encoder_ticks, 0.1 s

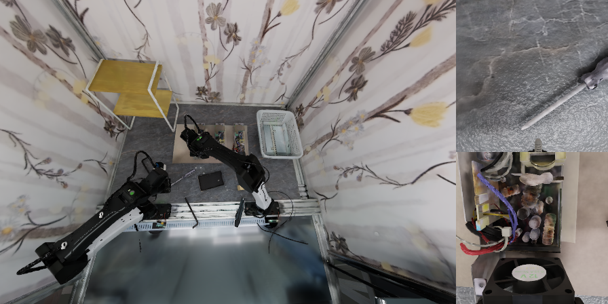R joints 51 124 106 -59 5 51, 309 57 85, 21 12 -97, 1 -99 -12, 54. L joints -38 41 29 -58 -3 -41, 134 218 72, 32 -16 -93, 1 -99 17, 5. Camera -5 -37 856, 38 -9 -92, -2 -100 8
2628,3454,3257,1377,2109,2624,54,1620,2514,2382,1393,2008,1580,5

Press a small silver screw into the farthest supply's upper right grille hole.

2633,3426,3233,1395,2109,2628,43,1620,2514,2382,1393,2008,1580,2
